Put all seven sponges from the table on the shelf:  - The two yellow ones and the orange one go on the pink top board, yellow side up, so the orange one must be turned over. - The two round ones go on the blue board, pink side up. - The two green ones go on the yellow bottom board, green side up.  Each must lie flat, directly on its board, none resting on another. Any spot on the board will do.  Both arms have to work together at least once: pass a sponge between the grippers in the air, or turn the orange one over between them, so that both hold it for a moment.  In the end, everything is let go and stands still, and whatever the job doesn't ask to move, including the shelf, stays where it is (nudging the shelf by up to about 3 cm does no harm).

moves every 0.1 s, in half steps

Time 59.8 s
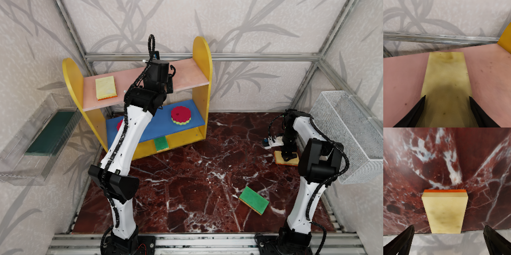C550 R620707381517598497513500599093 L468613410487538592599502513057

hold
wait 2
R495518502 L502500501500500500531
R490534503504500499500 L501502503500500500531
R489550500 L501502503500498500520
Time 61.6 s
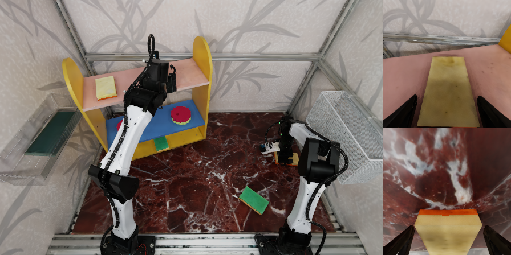C550 R620718380517598498513500599093 L467612410486537592599502514086

R497512497 L501506503
R498506499 L501504503
hold
hold
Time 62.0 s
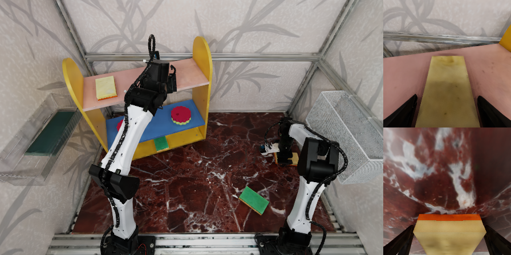C550 R620719380517598498513500599093 L467613410486538592599502514086

hold
hold
hold
R498500499498502499460 L501496492
R500500500498502499460 L502494482497500501500
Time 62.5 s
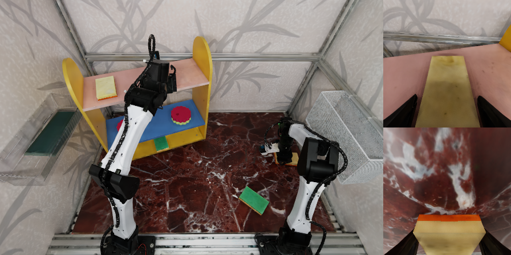C550 R619719380517598498513500599066 L467613410486538591599502514086

R500500500498500499470 L502490465
R501498498498500499487 L501484449496498501500
R499486496497500501488 L502462427502496501500
R499476491496500501488 L499442406508494501500
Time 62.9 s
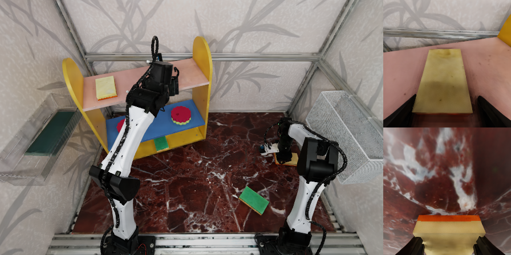C550 R619719379517598496513501599058 L470614405486541590599504514086

R498454482491500501490 L506430394517496500508
R497434478490502503490 L513434392522498499508
R482408479494514504490 L524470400522500504505
R470388477495526507490 L538502410521502505500
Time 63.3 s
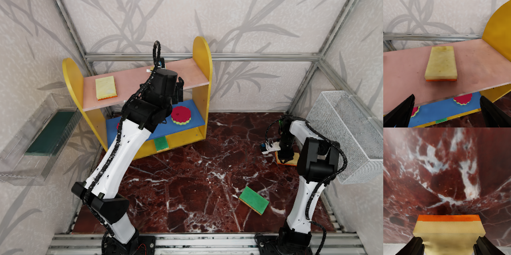C550 R618713377516598490516507598058 L475609388487535593599505512093

R437382480502546511490 L545542414518504509500
R408382485507560515490 L544558416519506511500
R377396482508572520490 L541562415521506512500
R361410481507578522490 L539558414524508511500
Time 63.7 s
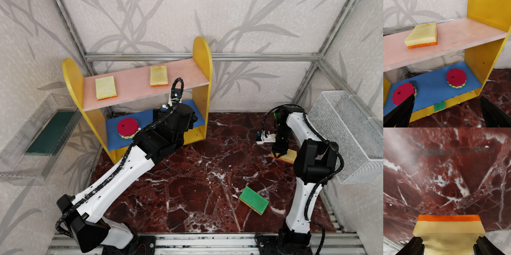C550 R605700377509599489539506592058 L485625374492532594599515504093

R355418483504582525490 L536554415525508509500
R355420485505586527490 L536560417525508509500
R357418492507588528490 L533566418525508509500
R356420494506588530490 L532570420523508508500
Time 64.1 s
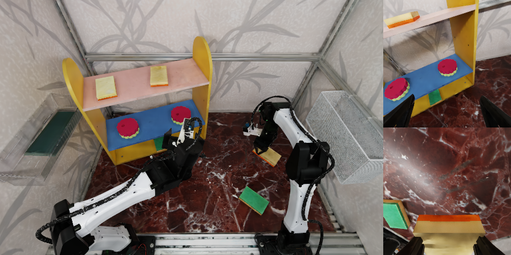C550 R582693376496599489569511572058 L494640359499525597597524495093

R355416496508588530490 L532572422521508505500
R354414499508588532490 L533572425521506505500
R354414499508588532490 L532576427519508507500
R354412504509588535490 L533580429516508508500
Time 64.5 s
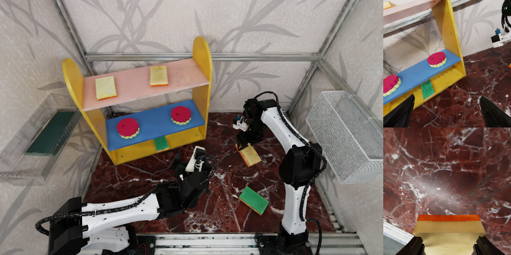C550 R560686374483598494590518541058 L502656345507518598594532488093

R356414506509586535490 L536580440513508511500
R356412511509586535490 L537582449510510514500
R364412514511578536490 L534566470508510513500
R371412512511572536490 L532552486506512513500
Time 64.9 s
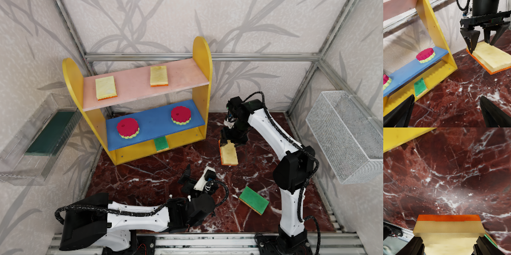C550 R538681372474597500596526506058 L510669338513516598590541482093

R389418510510560533490 L526532516505506510500
R401418510510552531490 L522520535503504510500
R423424509511536529490 L514508543502502507500
R439436506512524526490 L509496548501500503500
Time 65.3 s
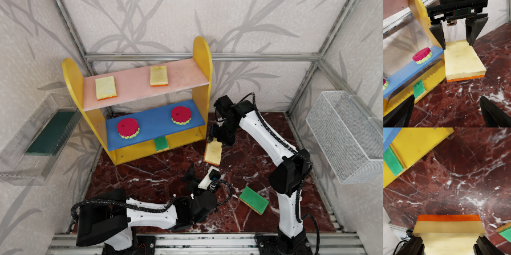C550 R525675371468594507593533485058 L512674342511515598587546483093

R461448509512516521490 L511488529
R472450513513510517490 L510490514
R482452515514504515490 L508496503
R484452516516502516490 L506500500
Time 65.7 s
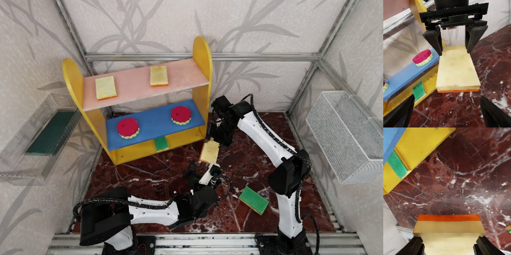C550 R522675371466594508592534479058 L513672345511515598587546483093

R485454514516500514490 L504500501
R485456514516500514490 L504500501
R488458511514498514490
R491462507511498510490
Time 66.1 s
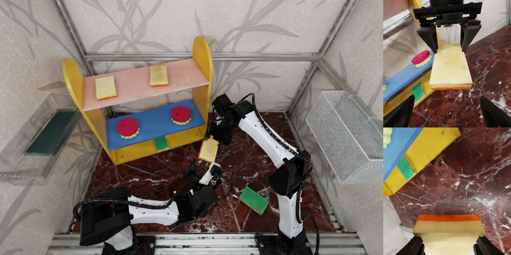C550 R521671372463592512590539480058 L514672345513515598587545482093

R494474504506498506490
R497488503
hold
R503506499
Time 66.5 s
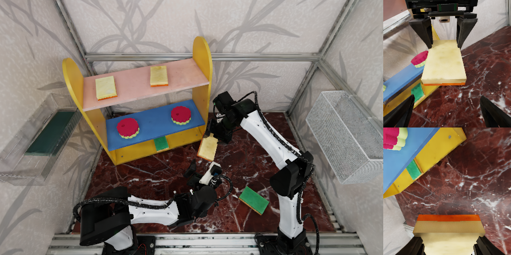C550 R520668373460591514589542482058 L514672345513515598587545482093

R503506499 L498502499
R502506501
R503506499
R503506499
R502506501
R503506499
R503506499
R501506498
R501506498
R501506498
R503506499
R503506499
R501506498
R501506498 L501496515
R500504500 L506488532503500499500
R502504501 L510484544
L522478546503504497500
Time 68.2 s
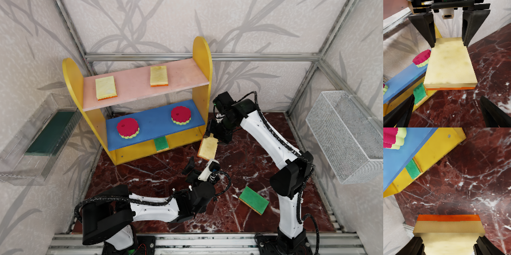C550 R520668372461591514589541482058 L512673350510515598586547484093

L528472540505506493500
L530470534505506491500
L527472526505504493500
L524474523505504493500
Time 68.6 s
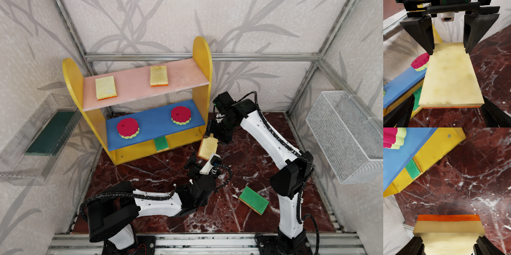C550 R520668372461591514589541482058 L514672355511515598586548483093

L520476516503504492500
L518480510503504492500
L516482508503504492500
L515482505503502492500
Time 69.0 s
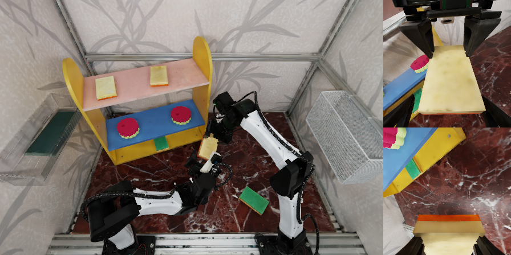C550 R520668372461591514589541482058 L514671356511515598586547483093

L515482505503502492500
L515482505503502492500
L513484505502502494460
L508490503501502496460
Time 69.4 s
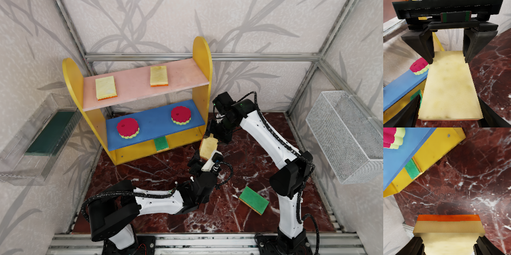C550 R520669372460591513589542482058 L516669356512514598587546482067

L504496501501500496470
L499494502503498497487
L499494502503498499488
L497494501503498499488
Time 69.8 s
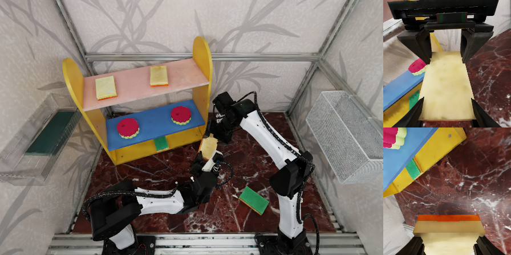C550 R520669372460591514589542482058 L516670356513514598587545482058

L497494501
L497494501
L497494501
L497494501
L497496501
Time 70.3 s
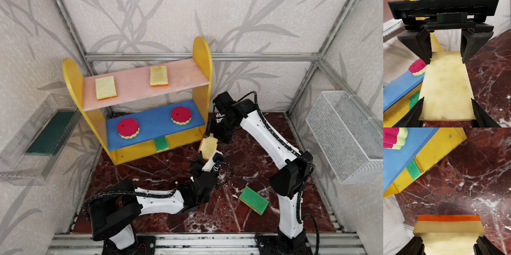C550 R520668373460591514589542483058 L516669356513513598587545482058

L497496501
L497496501
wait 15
R501502498500500500537
R501502498500500500537
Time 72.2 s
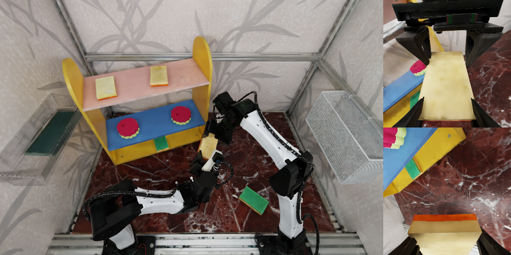C550 R521669372461591513590541482081 L516668357511512599588545484058

R500500500502500501524
R494494506 L504512495496504501490
R493492508505500504500 L504514495495504502490
R495490509505500504500 L504514495495504502490
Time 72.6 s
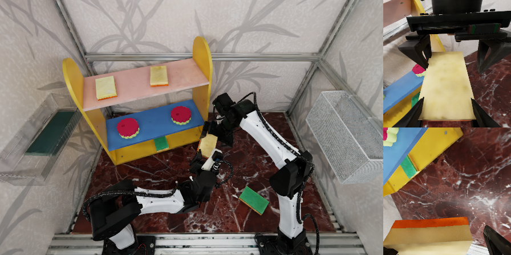C550 R521670371462592512590540481093 L516667357511511599588544486058

R498484506 L500518487
R502480501 L495520479497504501490
R508472494502500501500 L484526462497502501490
R515464488500500500500 L474534448497500501490
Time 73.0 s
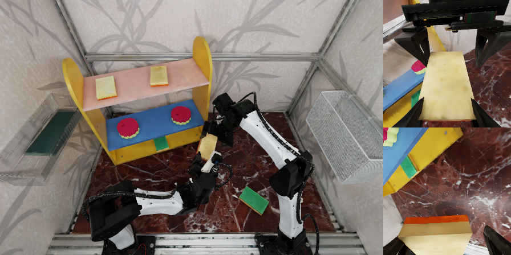C550 R521669371462592512590539481093 L515670354511513599587546484058

R522450480498498499500 L459534441494496504490
R529446476496496499500 L448534442492496510490
R533442484503492499500 L437510461490492511490
R534446489509486499500 L430492477487490512490
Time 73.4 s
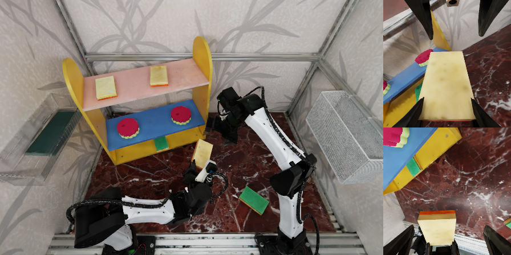C550 R524661370462592513590540482093 L508671347510515598587546484058

R534464489513478498500 L425452501487486506490
R535476485516472497500 L422426517485482501490
R540486476519464494500 L424398530487478495490
R545488469524460493500 L427390532486480493490
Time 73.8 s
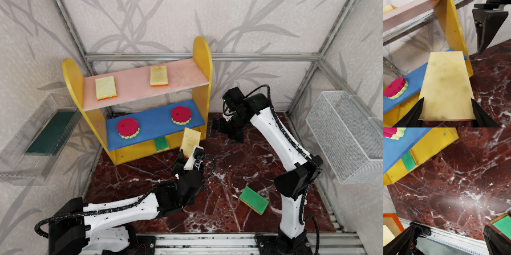C550 R530661367464593511593537494093 L497652351501517599592538493058

R550502460526454492500 L432398529483484494490
R556516454527450488500 L436406531480486495490
R562526450528446487500 L438410538479486493490
R562528452528444487500 L439412542477488492490
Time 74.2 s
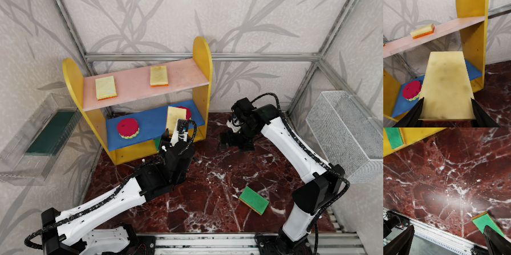C550 R540667357469595509594529517093 L485628357491519598596526504058

R561530454530444487500 L437426552475486491490
R558534455530444487500 L439440559473488493490
R556542454530444487500 L432460567469488491490
R556546456528444487500 L428470572466488488490
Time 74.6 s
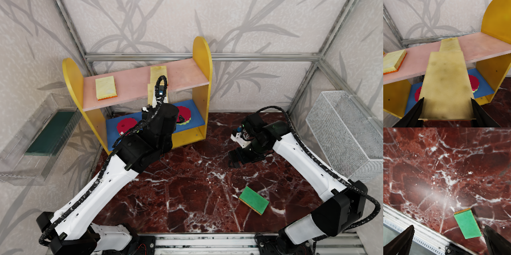C550 R550675346474596510589520542093 L470608369480525595597516516058

R556550456526444486500 L422480583467486484490
R556552456526444486500 L422488589471486481490
R555554458526446486500 L429504598479488480490
R555554458526448486500 L441514602486490480490
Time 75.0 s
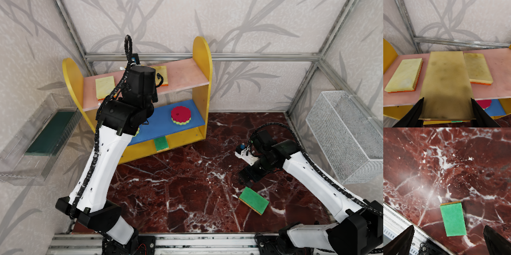C550 R560686336478597512577509563093 L453599384470532590595505530058

R544554471523456489500 L459536592490494486490
R534556482522462491500 L476546581491498488490
R521560495517472493500 L490560558489502494490
R513562498514480496500 L496556547493504495490
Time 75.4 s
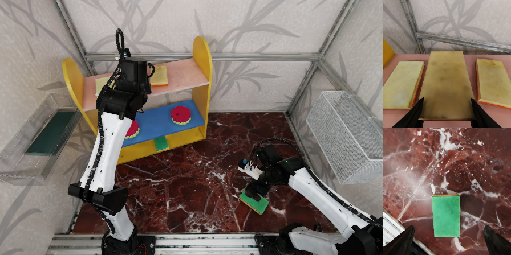C550 R566697330481597515566501575093 L446604394467537587594502535058

R505554504509488499500 L501554539494504498490
R500548506506492500500 L504548531496504499490
R499538504502494501500 L504532518499504497490
R501536498498496499500 L502522511
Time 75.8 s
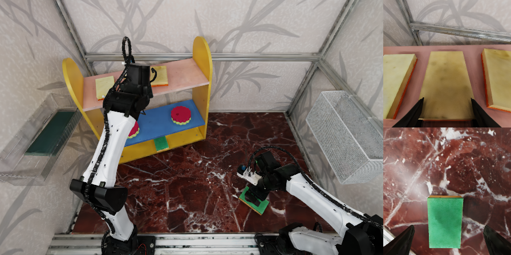C550 R567705330482597516563499577093 L446613398467542584594504535058

R501526496 L502508505
R501514498 L502496501
R498504499 L503496499
L504498499
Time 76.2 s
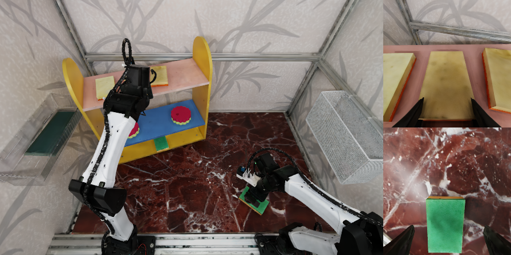C550 R567707329482597515563500577093 L445614399467542585594503535058

L504498499
R501504498 L504496499
R501504498 L503496499
R501504498
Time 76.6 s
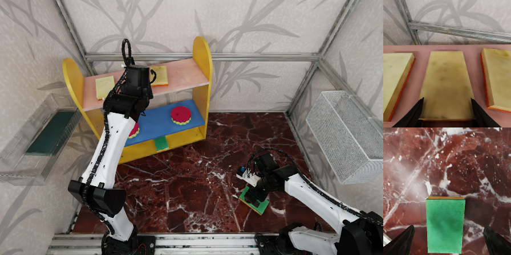C550 R567707330482597515563500578093 L446614399468541585594502534058

hold
hold
hold
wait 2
R489516507502504501500
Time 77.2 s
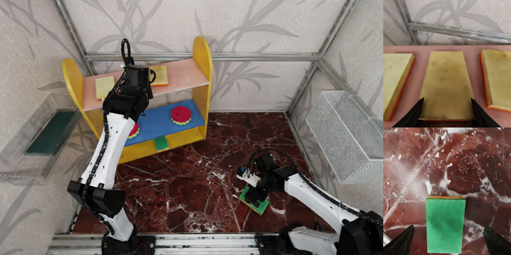C550 R567708329482597515562500578093 L446613399469541586594502533058

R478534514505506504500
R476546513505508504500 L500502500497500501529
R478548514506508502500 L500502500497500501529
R483536517508506503500 L500502500497500501521
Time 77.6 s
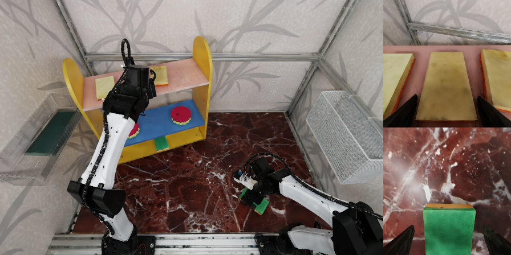C550 R565716329482597513563501577093 L446613399469541586594502533085

R487530519508506503500
R492522512504506499500 L501500490
R494520504501504498500 L505496480495498502500
R497512503 L506492458493496502500
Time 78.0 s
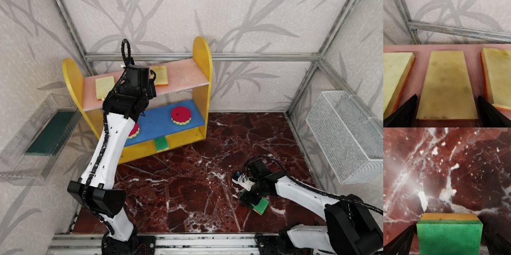C550 R565720330482597514564501577093 L446614398469542585594503533086

R497506501 L507484437492494504500
R500506500501504498460 L522464421502494501500
R501506498501504498460 L529442411511494498500
R500506494498504499470 L546452410521496495508
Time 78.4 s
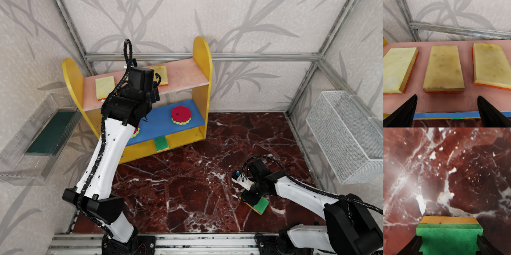C550 R564720331482597516564500577057 L452609388470541586595502532088

R500506494497504497488 L555476416524498492508
R504496489495502496489 L568538422517502495505
R506488483493502495489 L576578434514506496500
R511468474487502493490 L580602441511508498500
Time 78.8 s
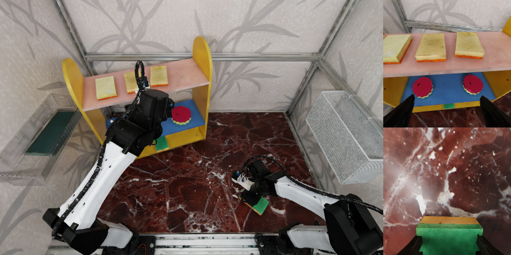C550 R564720330482597515565500576057 L464616372477536590597501524093

R515448469486504493490 L582604442514508496500
R499416497495516496490 L580594441520510492500
R482394528504528499490 L580590441522512491500
R455398556508542501490 L576590442523512489500
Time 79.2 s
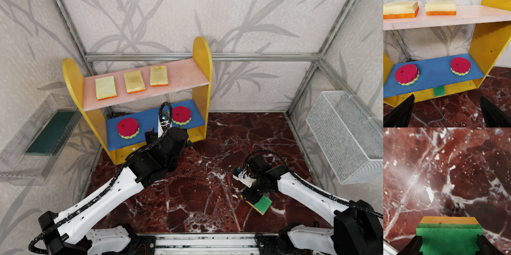C550 R563709330485598513570501572057 L479636361489533594599502511093

R438412567506552502490 L575592444524514487500
R423430575501560498490 L569598444522512486500
R413438580499566497490 L563602442520510486500
R405436590501570498490 L560602438519504488500
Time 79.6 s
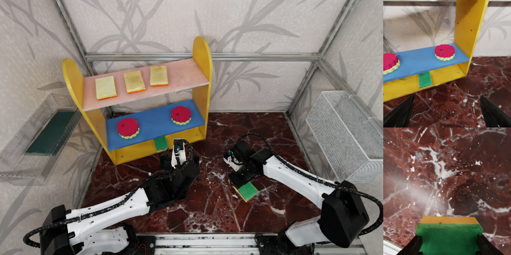C550 R549700342489598516585501553057 L491656350501527596600501499093

R402436593503574497490 L559604436519500490500
R404440593505576498490 L565602436517498493500
R403446589507576498490 L566600438516498497500
R409450585508568501490 L560584455515500501500
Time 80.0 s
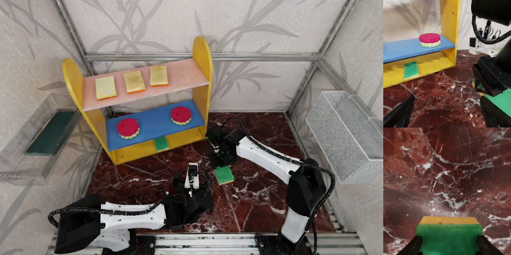C550 R529693358495598521597500524057 L504674339508522597600502491093

R412452581512562502490 L552574472512502502500
R429456570511550504490 L534554506509500505500
R441462558511542504490 L522538529506500508500
R460468541511532504490 L500524542504494512500
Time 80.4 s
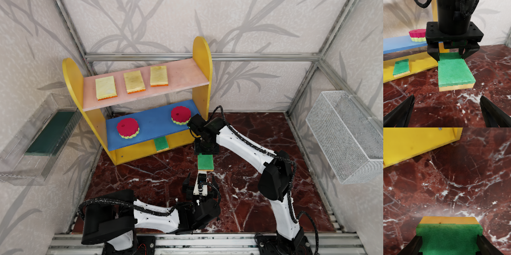C550 R515688370496596526600504502056 L511681339509518598599504490093

R467472535511524504490 L487522548502492513500
R483478519510514501490 L491520531500496513500
R493480513508510501490 L498520512499500510500
R502484505506506500490 L504518499497504508500
